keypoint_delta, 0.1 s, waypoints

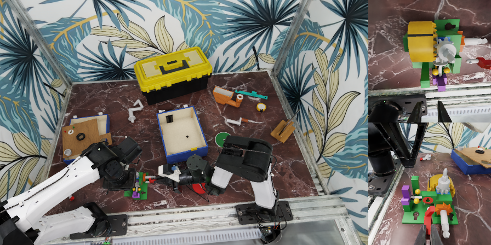R -115 815 267, -97 23 -4, -4 0 100, 7. L -217 770 232, 3 100 -2, 100 -3 3, 21. Camera 882, -1 84 55, 100 1 0

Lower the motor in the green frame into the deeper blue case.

R500500501500500505500501491 L500496502484501502493497501
